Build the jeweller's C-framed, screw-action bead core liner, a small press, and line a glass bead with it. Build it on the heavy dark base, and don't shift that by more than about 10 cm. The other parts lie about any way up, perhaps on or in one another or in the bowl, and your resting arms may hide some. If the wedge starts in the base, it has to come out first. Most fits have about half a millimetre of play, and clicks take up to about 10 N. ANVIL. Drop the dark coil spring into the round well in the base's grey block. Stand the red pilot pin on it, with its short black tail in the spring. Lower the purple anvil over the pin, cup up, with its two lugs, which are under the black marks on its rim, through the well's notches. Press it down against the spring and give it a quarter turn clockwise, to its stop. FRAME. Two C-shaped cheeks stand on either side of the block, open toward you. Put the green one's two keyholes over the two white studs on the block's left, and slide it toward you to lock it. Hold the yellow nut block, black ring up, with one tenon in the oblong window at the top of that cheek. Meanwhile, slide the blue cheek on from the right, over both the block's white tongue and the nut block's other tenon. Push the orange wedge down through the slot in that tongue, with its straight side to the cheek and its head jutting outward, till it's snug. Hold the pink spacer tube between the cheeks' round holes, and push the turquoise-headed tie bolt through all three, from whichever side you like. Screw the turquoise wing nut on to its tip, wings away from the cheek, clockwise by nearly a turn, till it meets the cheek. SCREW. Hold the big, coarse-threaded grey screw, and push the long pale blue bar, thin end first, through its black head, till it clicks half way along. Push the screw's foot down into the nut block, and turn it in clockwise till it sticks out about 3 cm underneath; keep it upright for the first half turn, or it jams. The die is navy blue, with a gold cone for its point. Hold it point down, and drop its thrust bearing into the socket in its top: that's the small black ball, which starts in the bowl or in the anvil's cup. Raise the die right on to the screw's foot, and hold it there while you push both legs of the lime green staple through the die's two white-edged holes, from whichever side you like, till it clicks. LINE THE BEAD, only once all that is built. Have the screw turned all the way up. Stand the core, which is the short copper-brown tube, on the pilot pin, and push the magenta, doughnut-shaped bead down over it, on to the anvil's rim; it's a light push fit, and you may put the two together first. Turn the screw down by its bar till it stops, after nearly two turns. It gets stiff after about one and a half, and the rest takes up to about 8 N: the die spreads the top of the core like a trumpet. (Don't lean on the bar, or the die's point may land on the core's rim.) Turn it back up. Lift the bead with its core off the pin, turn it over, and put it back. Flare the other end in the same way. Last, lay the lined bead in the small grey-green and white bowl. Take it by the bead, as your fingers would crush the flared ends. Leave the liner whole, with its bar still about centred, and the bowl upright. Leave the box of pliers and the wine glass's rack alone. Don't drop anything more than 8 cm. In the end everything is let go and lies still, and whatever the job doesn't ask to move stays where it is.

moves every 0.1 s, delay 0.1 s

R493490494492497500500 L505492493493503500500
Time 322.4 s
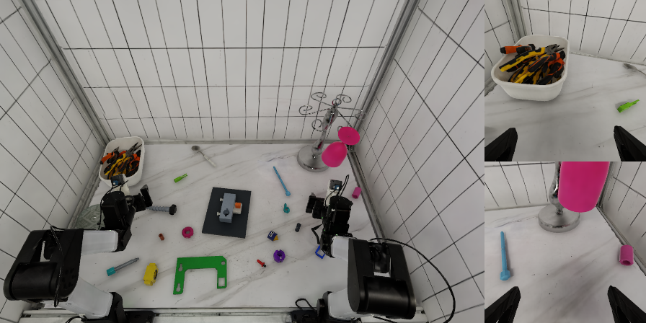C550 R570703378515542589598502482094 L394699386482534592597491522094

R485479487485494500500 L510484485486506501500
R480467484479492500500 L513474480481508501500
R475467481475490500500 L516472479478510501500
R473483473468489500500 L518486473472511501500
R473496465463489500500 L519500467466512502500
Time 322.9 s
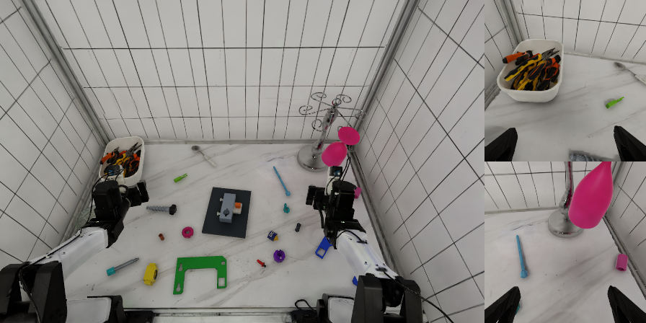C550 R565687376510552585599500488094 L397686383487544589598494517094

R474495462463489500500 L519502463465512502500
R474489461464488500500 L518496462467512502500
R475486462465488500500 L517492460468511501500
R475487461464488500500 L517489460469511501500
R475486459465489499500 L517489460469511501500
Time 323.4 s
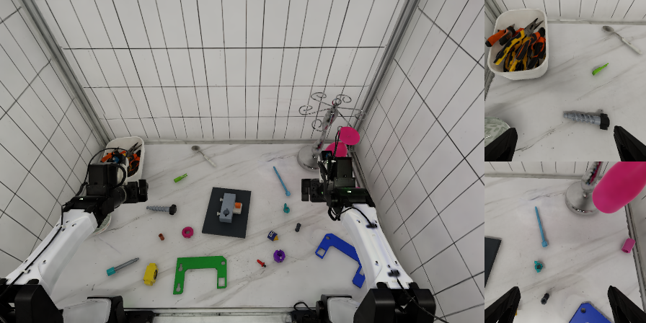C550 R556676370501578563600498501094 L403679374497571571600500505094

R475484457465489499500 L517492459468512501500
R483492463473492499500 L514497462472510501500
R491501469481495500500 L510500466477508501500
R497508475487497500500 L507502471482506501500
R498505484491497500500 L505500477486505501500
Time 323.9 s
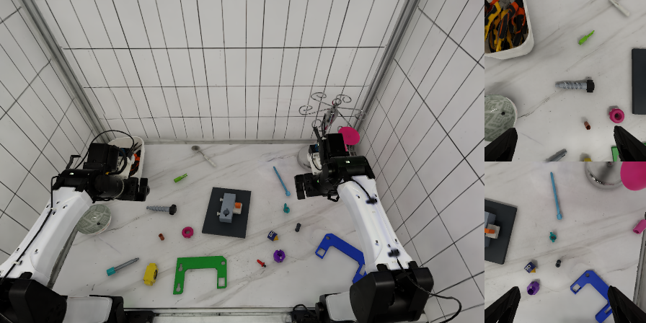C550 R549669362496592539599500511094 L409674366502587549600501494094

R498502490495498500500 L505497483489504500500
R498501493496498500500 L505495486490504500500
R498499496 L506494487491504500500
R498498499 L505496489493503500500
R498499500 L504498490494502500500
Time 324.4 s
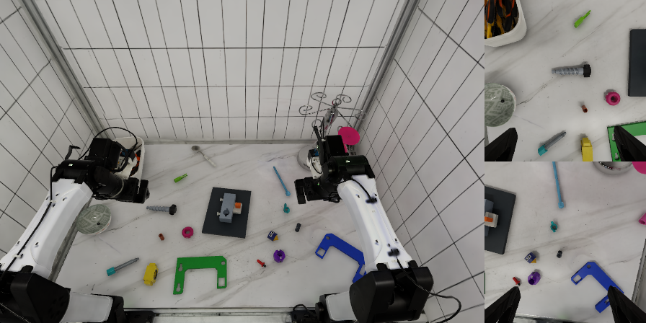C550 R549670358496594533599500512094 L410672362503592539600500490094

L502499492496502500500
L502499494497501500500
L502498496
L502498496
L501498498
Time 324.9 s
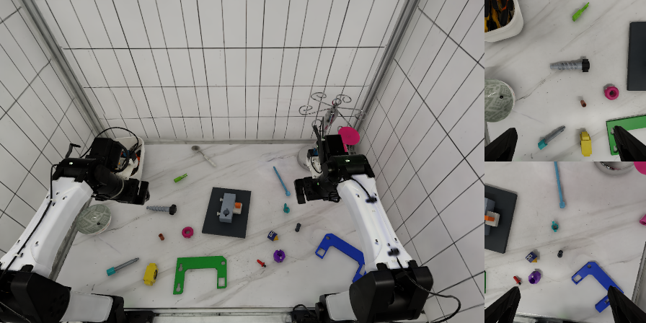C550 R549670358496594533599500513094 L410672360503593536599500490094

L501500498
hold
hold
hold
hold
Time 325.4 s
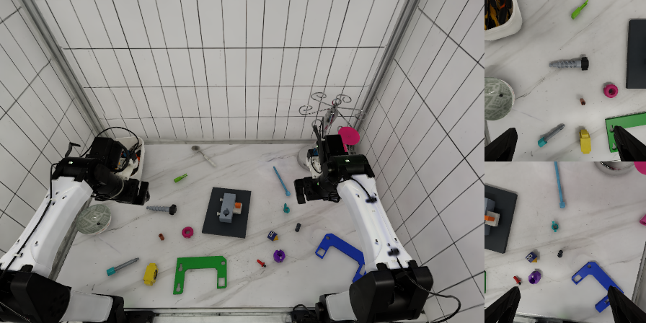C550 R549670358495594533599500513094 L411672359504594535599500489094

R492506504504494504460
R484513507508489508460
R478518509511484511461
R475514511514482512480
R473509516517481514490
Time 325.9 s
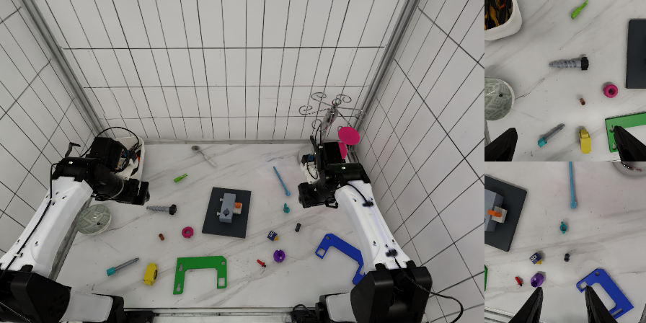C550 R545677358486593534597506523040 L411672359504594535599500489094

R472508517518480514500
R472509518518480515500
R472508518519480515500
R473507518519480515500
R473506517520480515500
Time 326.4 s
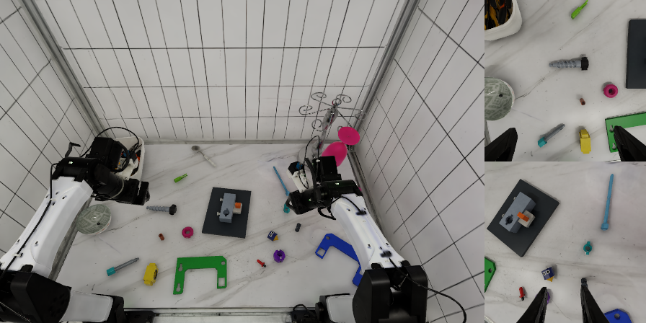C550 R535686362462583540587517546035 L411672359504594535599500489094

R473505517520480516500
R473508517519480516500
R473509517518480516500
R473510516518479515500
R473508515518479515500
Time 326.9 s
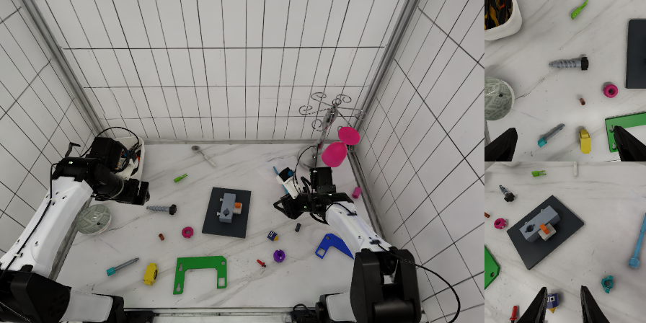C550 R525693366439568541570522568035 L411672359504594535599500489094

R474508514519479516500
R474508512519480516500
R473508511519479516500
R473507510519479516500
R474507510519479516500
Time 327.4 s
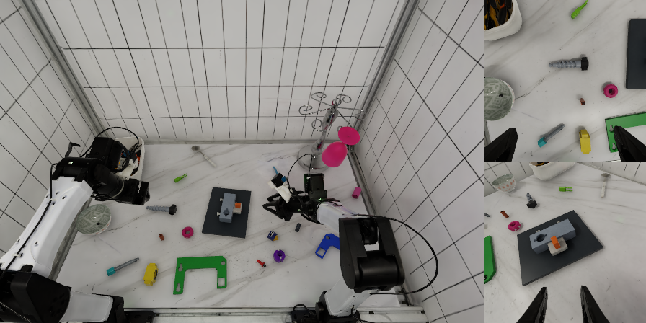C550 R516702371420549534548520585035 L411672359504594535599500489094

R480500505515484512500
R481498504514485512500
R482495505514486511500
R483500506513486511500
R487498504510489508500
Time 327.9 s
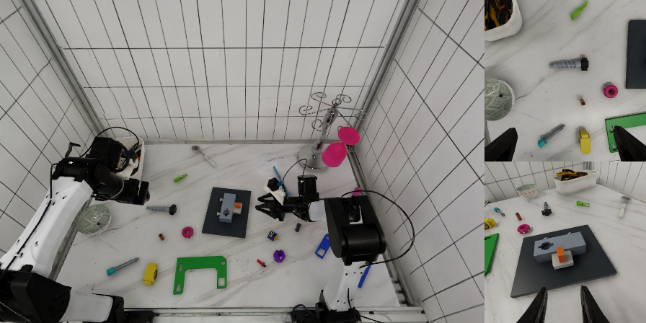C550 R508707374409534524530513595035 L411672359504594535599500489094

R490496503510491507500
R491495503509492507500
R491498503508492507500
R491501502506492506500
R491500502505492506500
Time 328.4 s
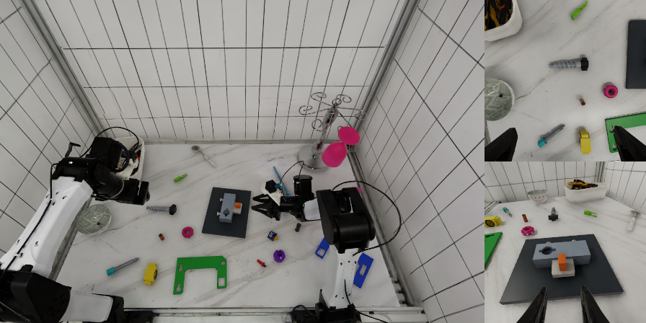C550 R505709375405526518520507598035 L411672359504594535599500489094

R491500502506492506500
R493500501505493505500
R496500499503495503500
R498498499502497502500
R499497499502498502500
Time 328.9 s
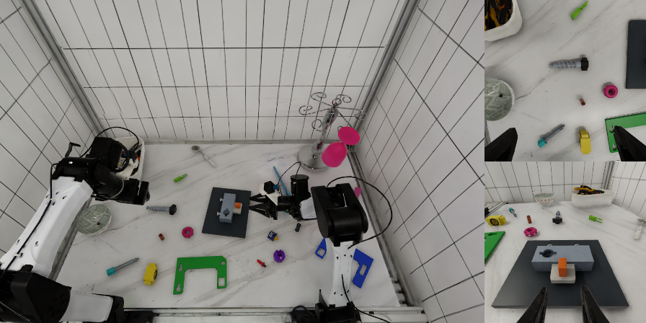C550 R502710376403521513514503599035 L411672359504594535599500489094

R499498499501498502500
R499498499
hold
hold
hold
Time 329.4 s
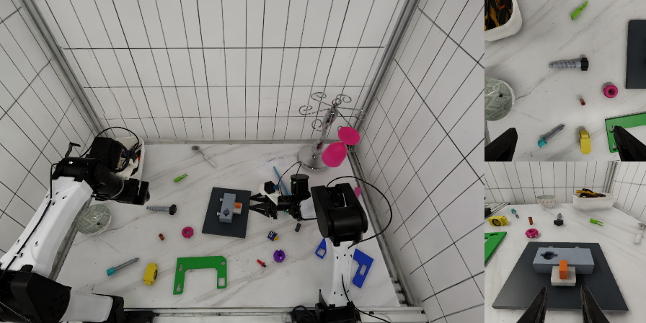C550 R502709376403519511512501599035 L411672359504594535599500489094

hold
hold
hold
R493504501
R486508501
R481510502500501499500
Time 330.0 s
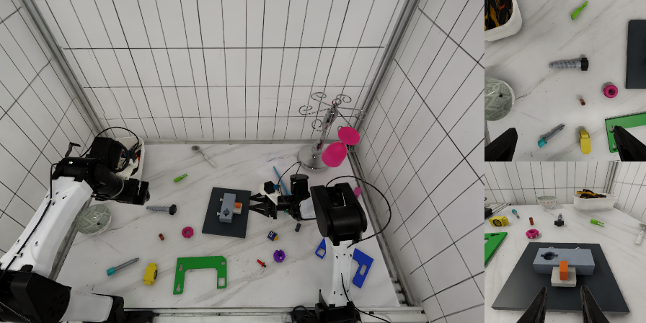C550 R501710376402519510511502599035 L411672359504594535599500489094

R482509504
R487506507501503498500
R493503508501504498500
R495503508501504498500
R495504506501504498500
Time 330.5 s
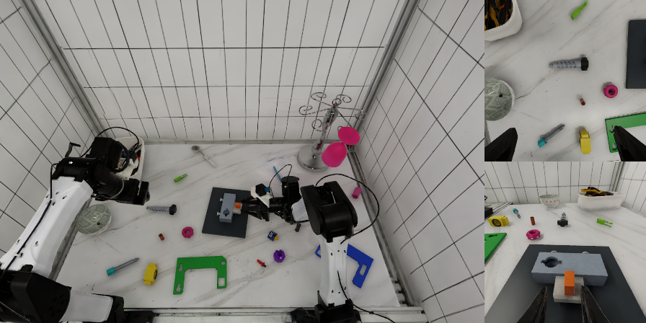C550 R495713375402519508509503600035 L411672359504594535599500489094

R493506506501504498500
R492506506501503498500
R492506506501503498500
R495504506501504498500
R498503506501504498500
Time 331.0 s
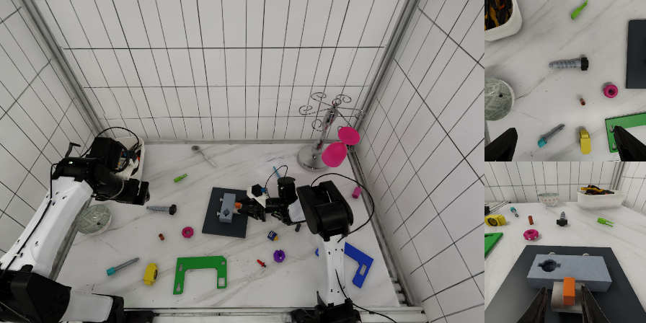C550 R491714375402520509509502600035 L411672359504594535599500489094

R500502505501504498500
R501503505500503498500
R501502504500503499500
R501502504
R501502503
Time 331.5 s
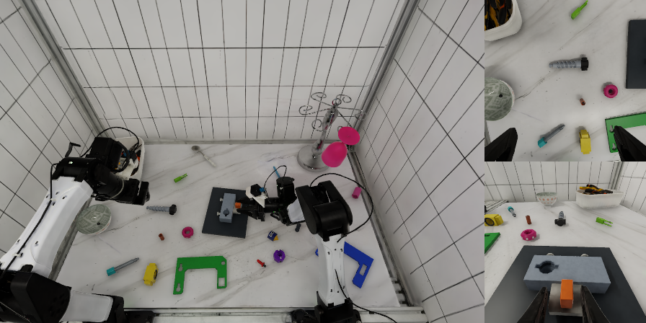C550 R491714376403520510511502599035 L411672359504594535599500489094

R501502502
R500502500
hold
hold
R500501498
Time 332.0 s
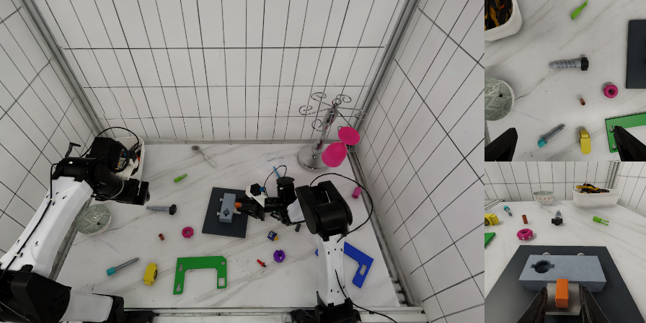C550 R491715377403521512513501599035 L411672359504594535599500489094

R500501498
R500501498
R500501498
R500501498
R500501498
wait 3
R500500500500500500465
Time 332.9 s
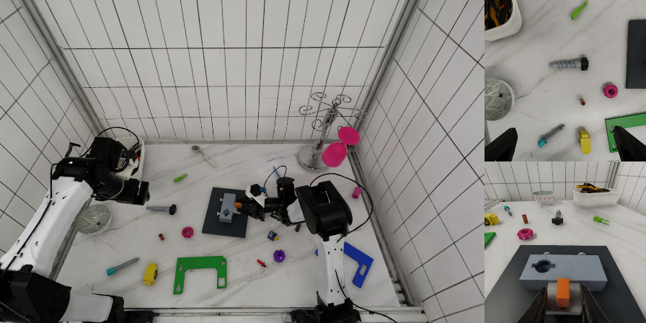C550 R491715377403521512513502599035 L411672359504594535599500489094

R500500500500500500465
R500500500500500500487
R501500500500500500489
R501500501501500500489
R500500500501500500489
R500480500
R501460500
R501461500
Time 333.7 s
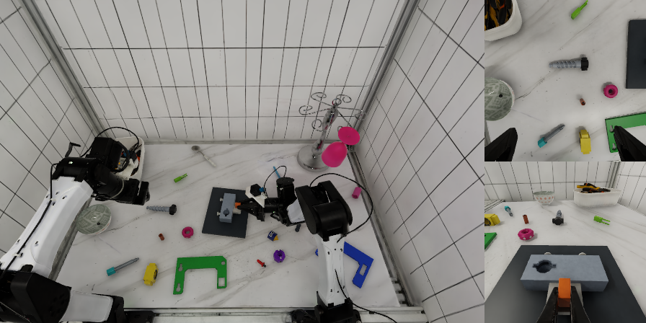C550 R491714377403521512513503599011 L411672359504594535599500489094

R500467500
R500483500
R500492500
R500491500
R499490501
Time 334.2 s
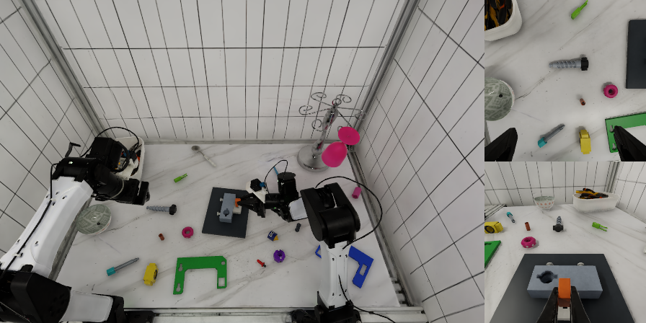C550 R491708376403522512513503599011 L411672359504594535599500489094

R499489501
R499489501
R499490502
R499493502
R499497501
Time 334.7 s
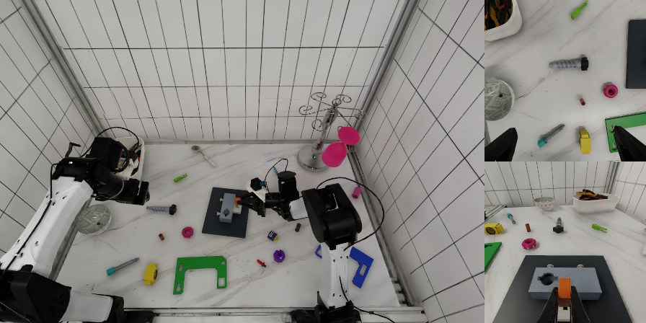C550 R491706376403522512513502599011 L411672359504594535599500489094

hold
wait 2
R500500494497502493490
R500501487494504485490
R501502482491507479490
R502508479489509475490
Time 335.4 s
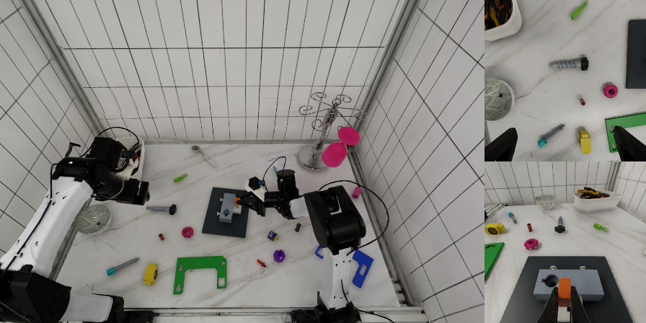C550 R490703374404527512513503599011 L411672359504594535599500489094

R505518478486510473490
R508525478484511471490
R510525478484512470490
R511522479485512470490
R512520478486512470490
